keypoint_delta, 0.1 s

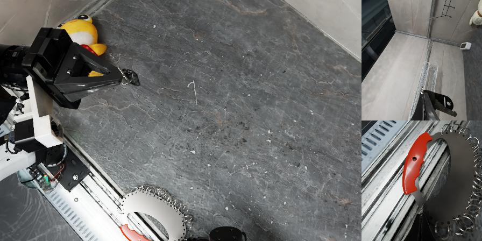R -2 726 -110, -56 79 25, 24 -13 96, 2. L -92 359 157, 97 -16 -18, 12 97 -21, 2. Camera 750, 0 97 26, 100 0 0

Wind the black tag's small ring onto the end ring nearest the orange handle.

R500499502500498507498498498 L500500500499496501501504499
